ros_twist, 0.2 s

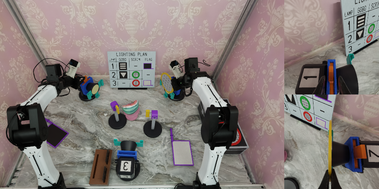R 517 -227 184, 56 32 -77, 47 -88 -2, 4. L 565 291 186, 77 -41 -49, -48 -88 -2, 22. Camera -127 -39 879, 63 -1 -77, -1 -100 1

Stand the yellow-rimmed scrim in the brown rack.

right_twist: {linear: {x: 0.002, y: 0.004, z: 0.030}, angular: {x: 0.00, y: -0.02, z: 0.01}}
right_gripper: {position: 0.000}
left_twist: {linear: {x: 0.000, y: 0.004, z: 0.000}, angular: {x: 0.00, y: 0.00, z: 0.00}}
left_gripper: {position: 0.022}
